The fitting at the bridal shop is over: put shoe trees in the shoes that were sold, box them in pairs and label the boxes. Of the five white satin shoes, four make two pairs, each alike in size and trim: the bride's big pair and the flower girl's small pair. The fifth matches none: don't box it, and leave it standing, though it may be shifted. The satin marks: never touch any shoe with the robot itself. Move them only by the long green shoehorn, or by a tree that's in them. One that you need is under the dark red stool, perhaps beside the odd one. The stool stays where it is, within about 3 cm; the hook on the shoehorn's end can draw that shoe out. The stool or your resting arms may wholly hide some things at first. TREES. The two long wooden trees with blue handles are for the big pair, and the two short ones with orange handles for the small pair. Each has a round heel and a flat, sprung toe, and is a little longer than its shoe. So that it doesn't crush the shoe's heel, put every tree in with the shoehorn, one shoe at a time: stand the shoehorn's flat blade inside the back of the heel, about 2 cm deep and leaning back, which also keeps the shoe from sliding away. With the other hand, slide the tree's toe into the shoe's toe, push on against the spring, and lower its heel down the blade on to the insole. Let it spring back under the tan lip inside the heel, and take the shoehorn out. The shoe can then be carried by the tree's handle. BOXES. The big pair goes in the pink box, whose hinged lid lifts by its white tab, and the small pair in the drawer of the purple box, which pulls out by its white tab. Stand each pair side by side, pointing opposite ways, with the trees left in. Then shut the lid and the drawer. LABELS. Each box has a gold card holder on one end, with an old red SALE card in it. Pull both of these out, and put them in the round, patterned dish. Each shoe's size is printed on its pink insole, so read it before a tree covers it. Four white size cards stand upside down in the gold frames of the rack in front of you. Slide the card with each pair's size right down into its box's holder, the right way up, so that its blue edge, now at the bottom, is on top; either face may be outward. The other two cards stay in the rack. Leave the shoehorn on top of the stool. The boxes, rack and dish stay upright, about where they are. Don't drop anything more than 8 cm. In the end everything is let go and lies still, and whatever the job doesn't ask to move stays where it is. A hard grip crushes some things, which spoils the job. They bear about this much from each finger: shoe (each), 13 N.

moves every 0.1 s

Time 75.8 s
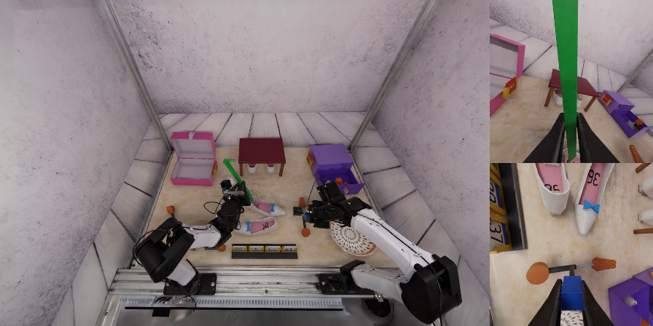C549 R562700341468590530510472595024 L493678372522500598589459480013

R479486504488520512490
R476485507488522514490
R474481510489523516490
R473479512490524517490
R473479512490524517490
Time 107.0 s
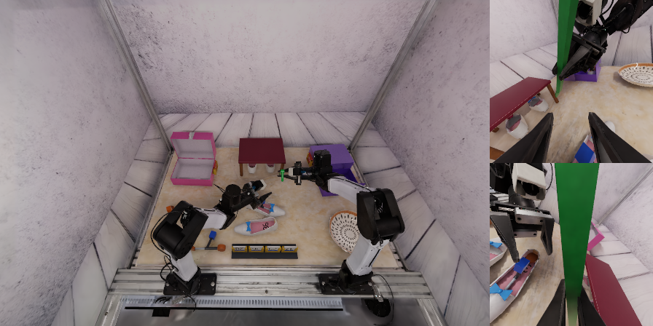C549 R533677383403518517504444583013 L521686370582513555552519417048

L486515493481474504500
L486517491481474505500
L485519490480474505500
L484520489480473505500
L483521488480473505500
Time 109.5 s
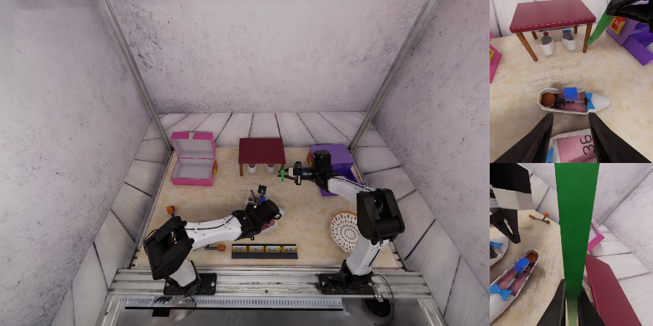C549 R533677383403518517504444583013 L514697355520560577597498476048

L502507505
L502507505
L502505504
L502501503
L503497502
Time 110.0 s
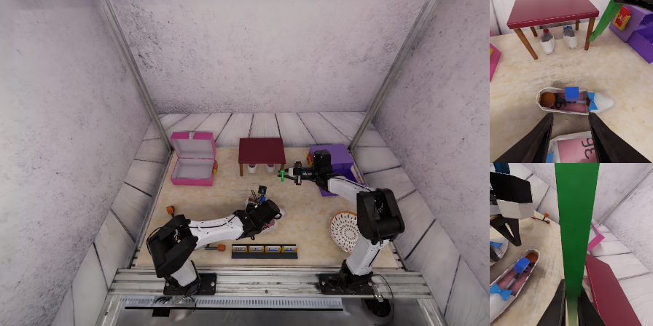C549 R533677383403518517504444583013 L514699355519561577597499477048

L503496502
L502498501
hold
hold
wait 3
L502504507501501499500
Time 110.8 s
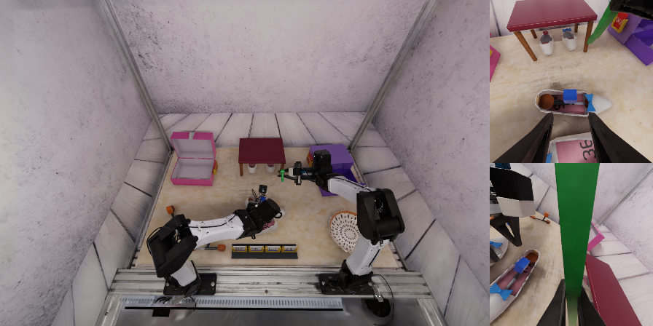C549 R533677383403518517504444583013 L515698356519561577597498477048

L505507514502502498500
L506510518502501498500
L506512516
L506508510
L505505508
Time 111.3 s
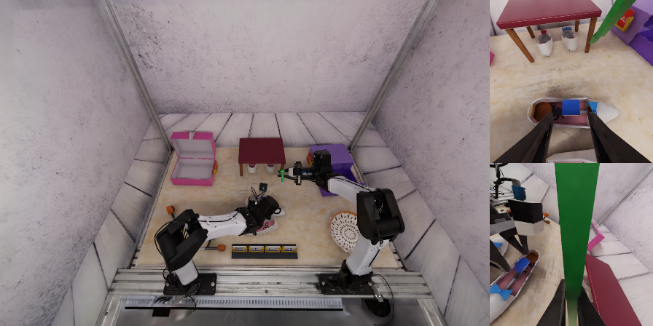C549 R533677383403518517504444583013 L516703362520560577597498477048

L504503507
L503504507501501499500
L502506507
L502505505500500500500
L502504505
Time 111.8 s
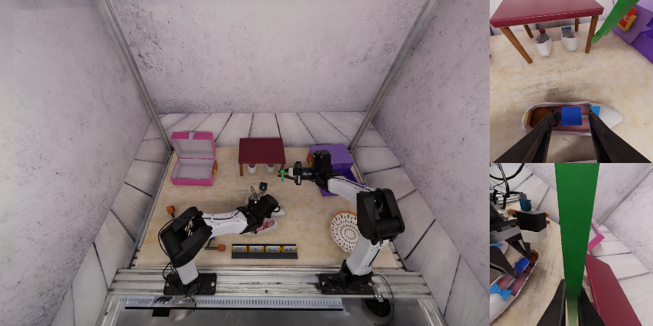C549 R533677383403518517504444583013 L516705364520560577597498476048

L502504505
L502502504
L501500503
L502498501
L502498501
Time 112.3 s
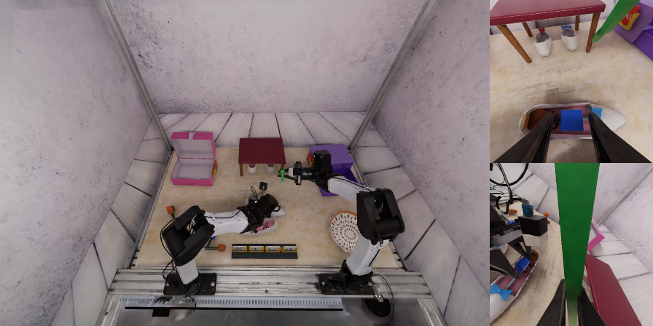C549 R533677383403518517504444583013 L516707365520560577597498477048

L501498501
L501498501
L501498501
hold
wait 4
L500500500500500501460
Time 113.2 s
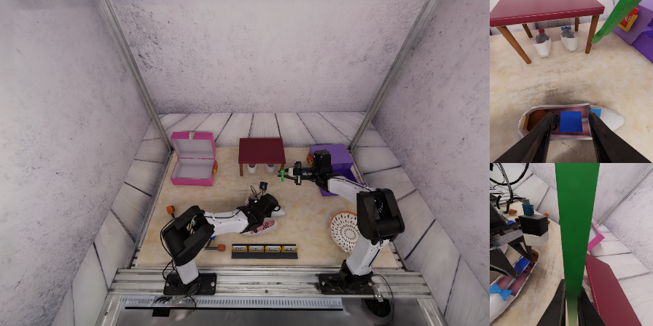C549 R533677383403518517504444583013 L516706365520560578597498476048

L500500500500500501460
L500500500500500501472
L499501499500500501477
L500500500500500501477
L500500500500500501477
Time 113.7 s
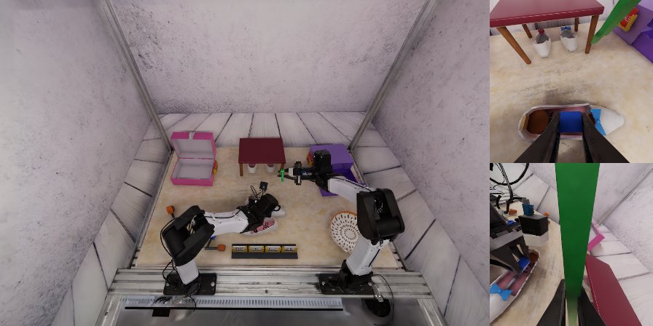C549 R533677383403518517504444583013 L516706366520560577597498476024

hold
hold
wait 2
L495486500499499501490
L491472501498499502490
L489464501
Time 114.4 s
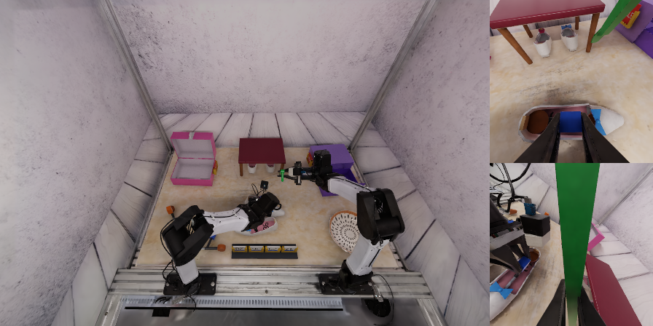C549 R533677383403518517504444583013 L516704366518562576597501477024

L482457506
L477455511
L473459514
L470462516
L471465516
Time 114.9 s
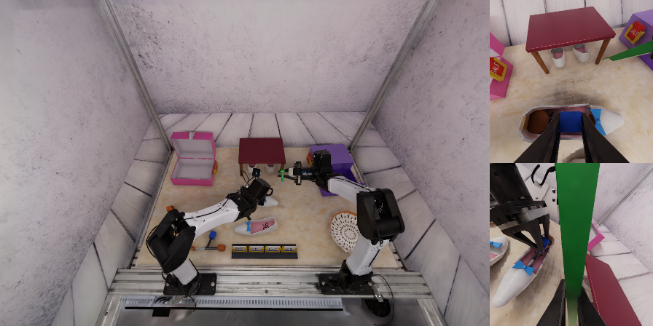C549 R533677383403518517504444583013 L506691372515563577598501480024

L471465517501502498490
L481472511502502497490
L481473511502502497490
L478473512502502497490
L471469518502501496490
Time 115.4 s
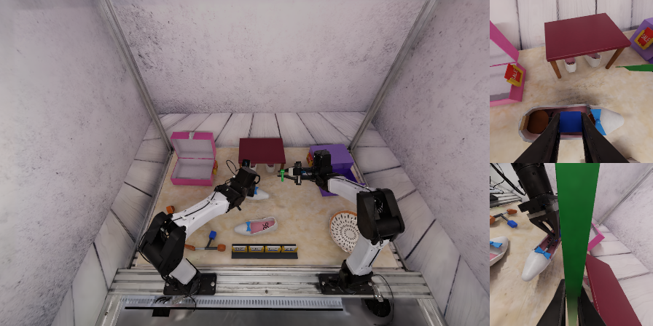C549 R533677383403518517504444583013 L497686378514564576598502480024

L478470514503501496490
R487497496505500501490 L480471513503502496490
R475494493510499502490 L480473513503503496490
R465491490514499503490 L473472517503502496490
R472487495513500503490 L478474513504501496490
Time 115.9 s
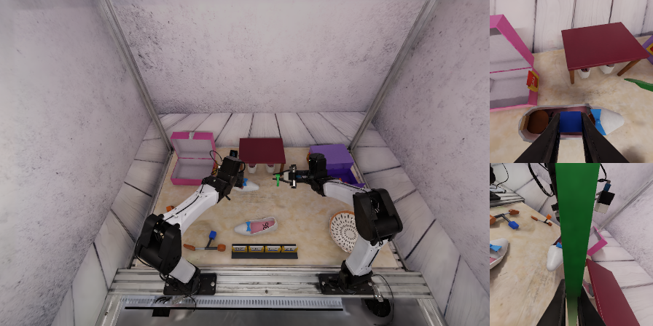C549 R526678379402516514502439579013 L482680386512564576599501484024

R475484498514502503490 L479475513504502497490
R474483500515503504490 L479476514504503497490
R468484498516503504490 L473474519504502497490
R474487498513503503490 L479477516504501497490
R473491496511502503490 L481483516503503497490
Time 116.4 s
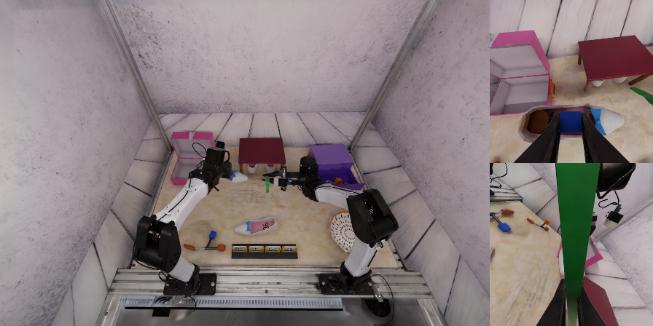C549 R515674376401509514503427568013 L470673393509562578599501487024

R472495494509501503490 L480490518501504498490
R466498491509500502490 L476492521501504498490
R466502491508499502490 L468491525502502498490
R472507497507500501490 L469490524502502498490
R477507503507500501490 L471489524503503498490
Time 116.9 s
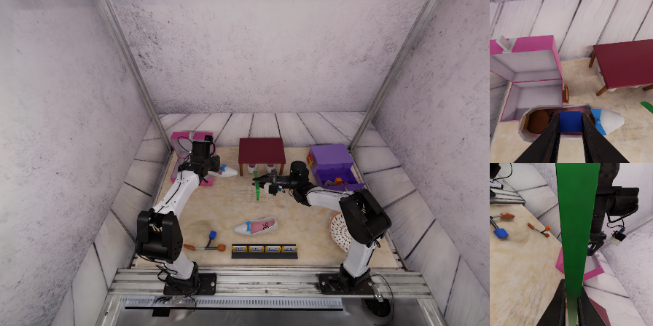C549 R504674370401506509501422562013 L458673400508563577599501489024

R484504507506502501490 L483490517503503498490
R489503513505502501490 L483493517503504498490
R494503520505502502490 L481494520503504498490
R496506525504502501490 L474494525503504497490
R497506521503502501490 L467496527503502498490
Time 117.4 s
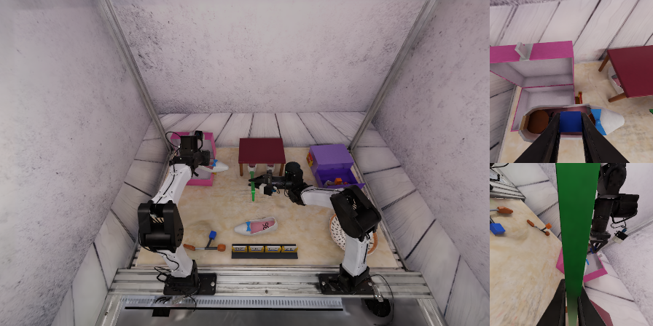C549 R500679373401507509500421561013 L444673409507563577600500490024

R499502516503502501490 L468498525503501498490
R500498513503502501490 L471499524503502498490
R500496511503502502490 L483498517503503498490
R500496510503502501490 L482500518504502498490
R500497509503502501490 L480502520504502498490
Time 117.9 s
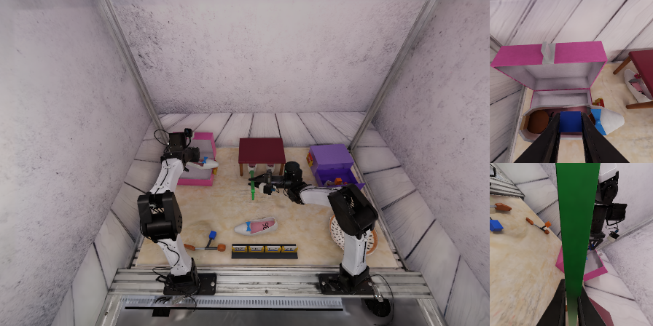C549 R500680374401507509500421561013 L432677417505564577600500493024

R500498509502502501490 L475503524505501498490
R500498509502502501490 L472505526506500499490
R500498508 L475505524506500499490
R500498506 L480504522506500500490
R500498503 L484503518506500500490
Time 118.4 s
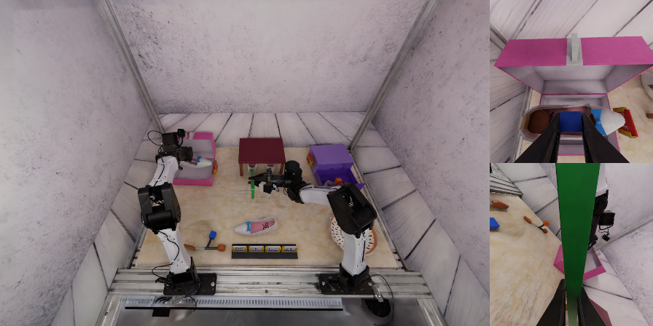C549 R500679376401506510501420560013 L421684423503564576600500496024

R499499502 L492502513506501499490
L498498511507502499490
L501498510507502499490
L502502508505502499490
L503507506504502498490
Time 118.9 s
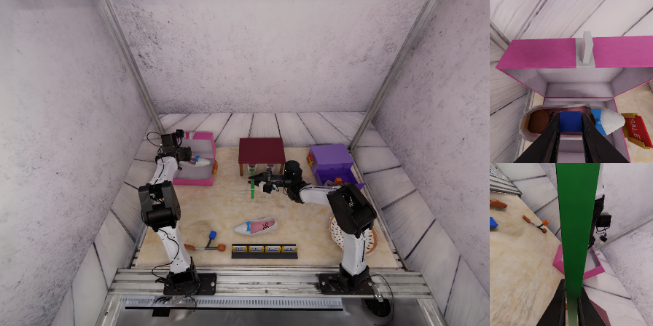C549 R500679376401505510502419559013 L419685426502562578600501497024

L503510505502502498490
L503511503502502498490
L503510503502502498490
L503506502502502498490
L503503503503502498490
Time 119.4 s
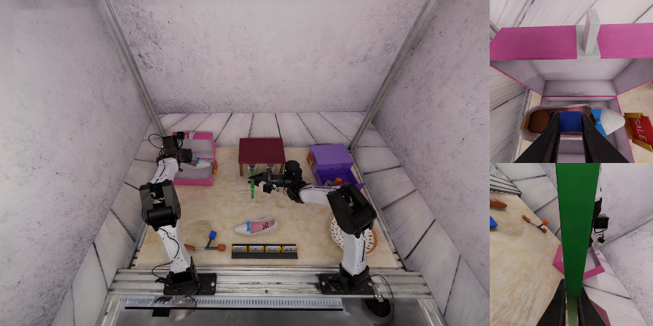C549 R500679376401505510502419559013 L419689426502563577600500497024

L503501503503502498490
L503501503503502498490
L503501502503502498490
L504501502503502498490
L503501502502502498490
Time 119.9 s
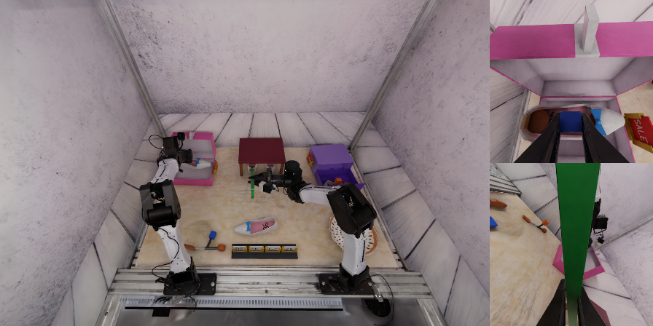C549 R500679376401505510502419559013 L419690426504562578600500496024

L502498502
L501497502
L500498501
hold
hold
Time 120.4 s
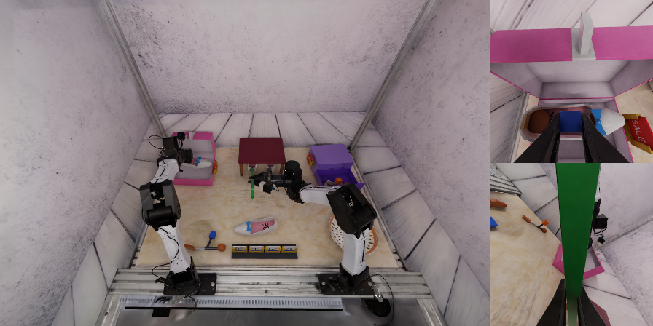C549 R500679376401505510502419559013 L420689427505561579600499494024

hold
L499502501498499500490
L499504502496499501490
L499506503496499501490
L499506502497499501490
L500506500
L500506500
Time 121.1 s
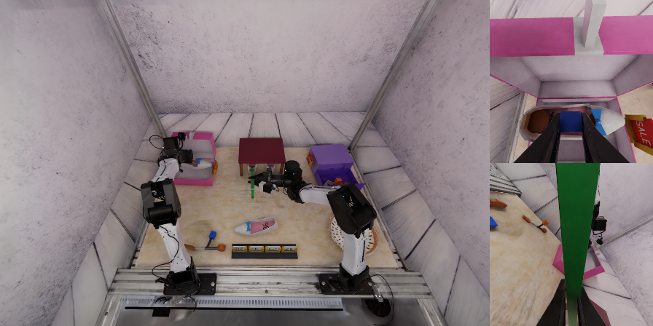C549 R500679376401505510502419559013 L419692428506563577600498494024

L500508501
L500509501
L500511501
L500512500
L500513500
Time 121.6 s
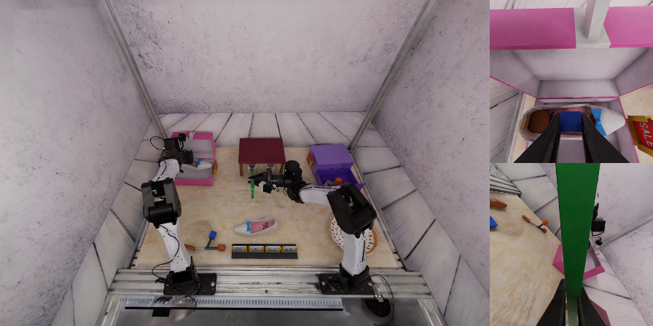C549 R500679376401505510502419559013 L419694428506563577600498494024

L500513501
L500513501
L500510501
L501510502
L501510503
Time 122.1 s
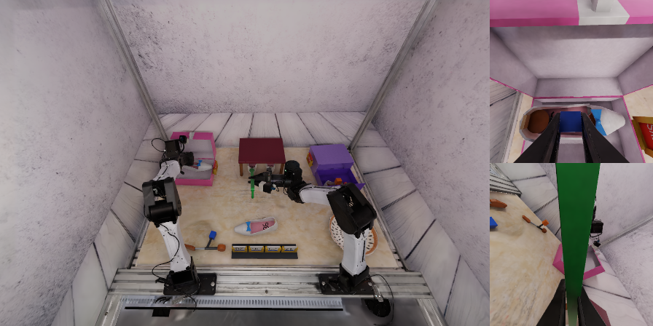C549 R500679376401505510502419559013 L419697429505563577600498494024

L501511504
L501512504
L502511504
L502508504
L502507504
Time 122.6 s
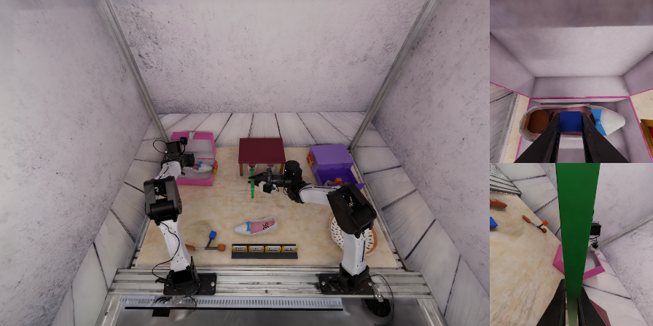C549 R500679376401505510502419559013 L419701430505564577600498495024

L501507504
L501508505
L501509505
L502509505
L502507505
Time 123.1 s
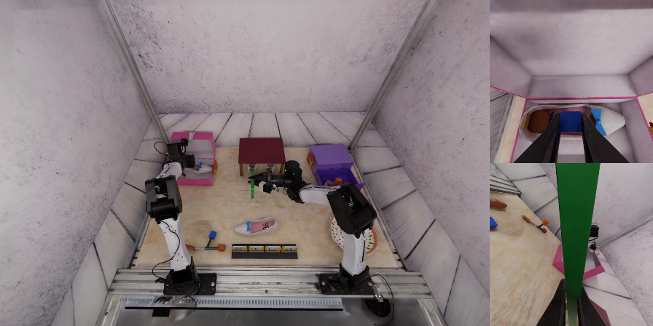C549 R500679376401505510502419559013 L418705431505564577600498495024

L502503504
L501502502
L501502502
L501502501
L501502501
L501502501
L502502501
L502502501
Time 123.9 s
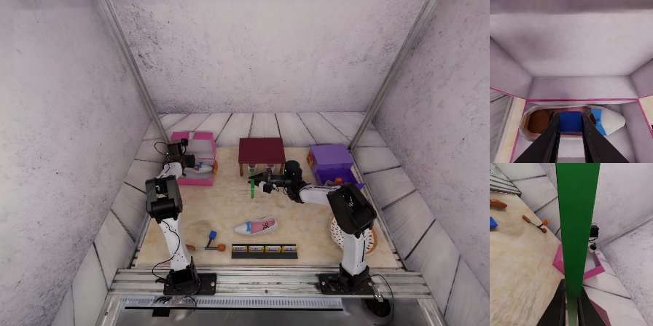C549 R500679376401505510502419559013 L418705432505563577600499495024

L502502501
L501502501
L501502500
hold
hold
L501502499
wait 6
R501504505 L501501500499500500533
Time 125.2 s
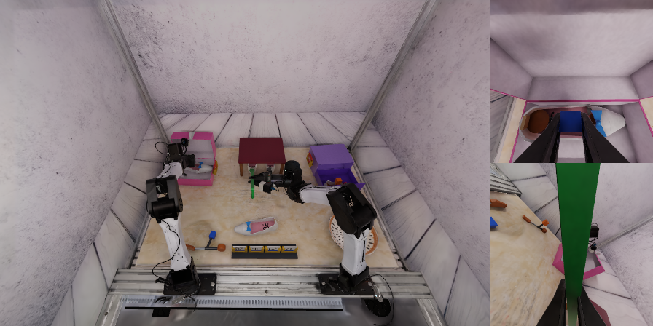C549 R500679376401505510502419559013 L418705432504563577600499496026

R501507511501499500490 L501501500499500500533
R500511515 L501501499499500500528
R502513518 L498497499
R503513517 L496491495
R503512517 L496488491
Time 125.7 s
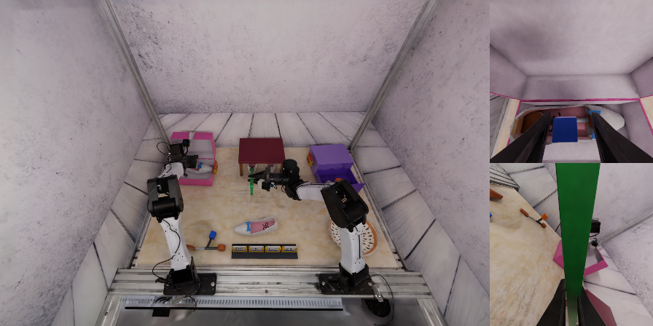C549 R500685383401507511502421561013 L420707432505565576600499495056

R502511519503498501490 L497483484
R502511520503498501490 L498478478
R502510518503498501490 L497467468
R502509515503499501490 L495456464502500500500
R502508513503499501490 L493452460
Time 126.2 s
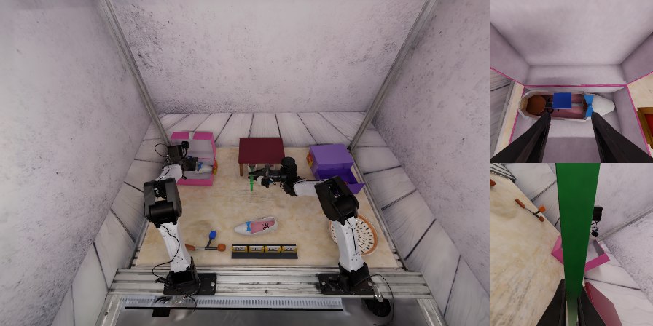C549 R500691391401507512502421561013 L420702423505566575600498496056

R502505508503498501490 L493462471
R502502506503498501490 L493473470500495499500
R502501504503499501490 L493483468497490498500
R502500503503499500490 L492491464494483496500
R502500501503499500490 L490490467495477495500
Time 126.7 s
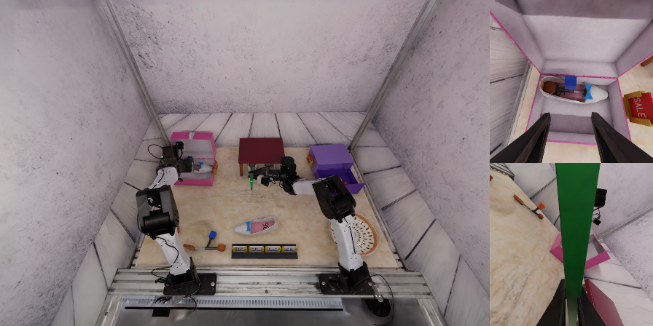C549 R500692394401506512502420561013 L418695413499568574600496505056

L490490471496474495500
R502501500 L490495470495472494500
R502501500 L492498469494472494500
R502501500 L491499468494472494500
L490499466494471494500
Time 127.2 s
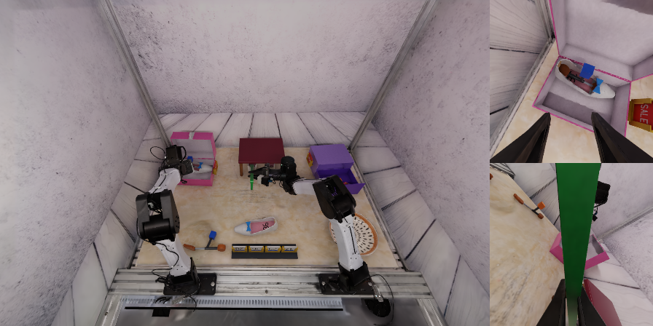C549 R500692394401506512502420559013 L416695405482573566593492535056

L490498465493471494500
L490499465493471494500
L490498464493471495500
L490495466494471495500
L490491467495471496500
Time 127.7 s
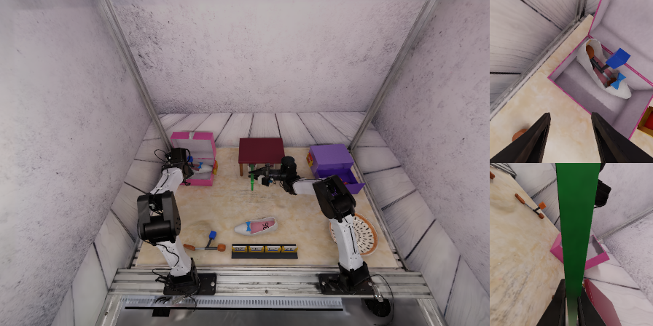C549 R500692394401506511502419559013 L415699395469581549577491564056

L490489468495471496500
L490491467495470496500
L491494466494470496500
L491498465492471496500
L492501464491471496500
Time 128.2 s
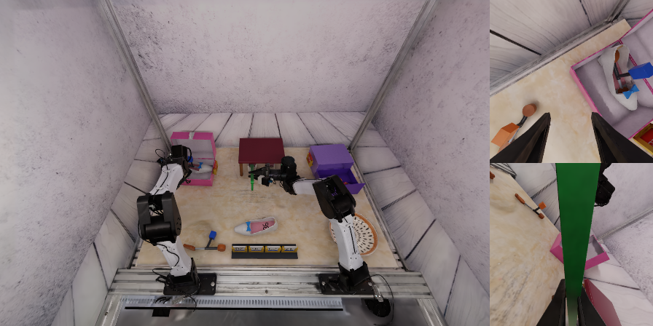C549 R500692394401506511502419559013 L414696388461586534551489585056

L492505463490471496500
L492508461489471495500
L492508461488472495500
L492506461488472496500
L492506461488472496500
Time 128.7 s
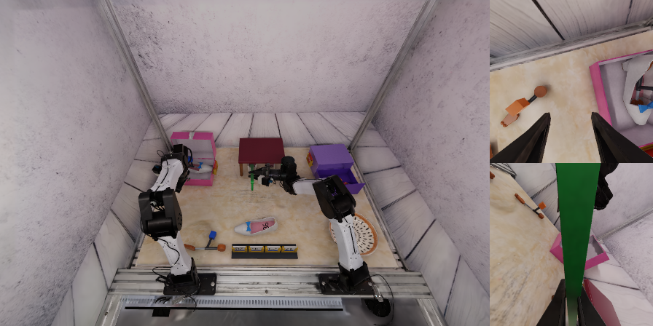C549 R500692394401506511502419559013 L414698381461591516523493597056

L490505459488471496500
L489505458487471496500
L491504458487471496500
L493504458487471495500
L496505458487472494500
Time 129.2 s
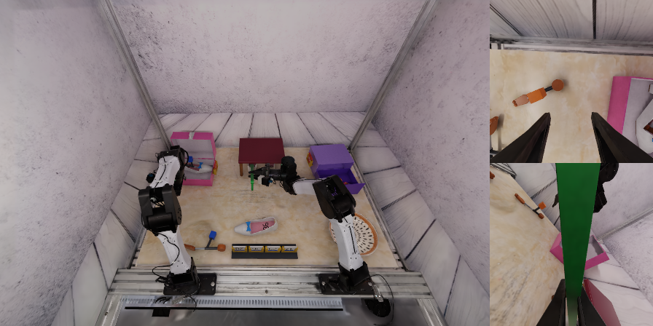C549 R500692394401506511502419559013 L411699373465593496490501599056

L497504460488475494500
L498503464489479494500
L500501467490482495500
L500500470490484496500
L500500471490486496500
